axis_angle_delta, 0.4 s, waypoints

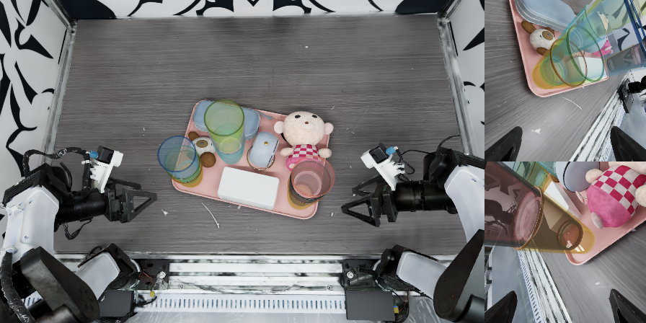R 157 -217 120, 6 84 -54, 58 -47 -67, 89. L 176 253 120, 32 -78 -54, -41 -62 67, 89. Camera 2 1 873, 31 3 -95, 0 -100 -3

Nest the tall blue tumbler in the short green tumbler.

done
